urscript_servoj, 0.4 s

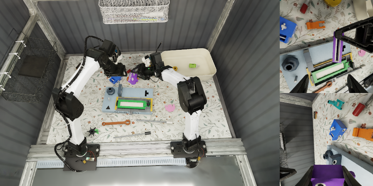R joints 21 113 80 -7 -41 51, 438 -10 150, 29 83 -48, 0 -50 -86, 47. L joints -26 112 115 -72 16 -15, 381 67 214, 19 -39 -90, -28 -90 33, 60. Camera -182 -48 959, 50 1 -86, -3 -100 -3
servoj([0.3745, 1.9727, 1.4044, -0.1275, -0.7190, 0.8873]) # right
rq_move(127) # right
servoj([-0.4536, 1.9547, 2.0125, -1.2551, 0.2726, -0.2578]) # left
rq_move(91) # left

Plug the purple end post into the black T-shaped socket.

servoj([0.3952, 2.0404, 1.4412, 0.0750, -0.8015, 1.1158]) # right
rq_move(250) # right
servoj([-0.4536, 1.9547, 2.0156, -1.2554, 0.2729, -0.2578]) # left
rq_move(90) # left
